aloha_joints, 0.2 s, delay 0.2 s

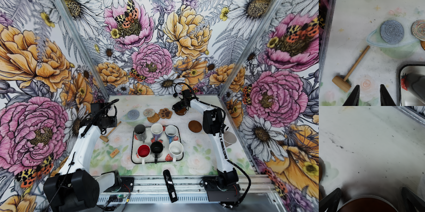R joints 14 149 124 -32 -15 -22, 594 -112 14, 45 38 -81, 64 -77 0, 93. L joints 12 73 60 -44 4 6, 324 356 180, 56 4 -83, 8 -100 0, 30. Camera -65 58 794, 65 -1 -76, -1 -100 0
[0.203, 1.270, 1.048, -0.765, 0.070, 0.106, 0.33, 0.240, 2.598, 2.158, -0.555, -0.270, -0.382, 1.00]

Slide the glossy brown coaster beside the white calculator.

[0.203, 1.270, 1.048, -0.765, 0.070, 0.106, 0.32, 0.157, 2.559, 2.142, -0.751, -0.266, -0.542, 1.00]
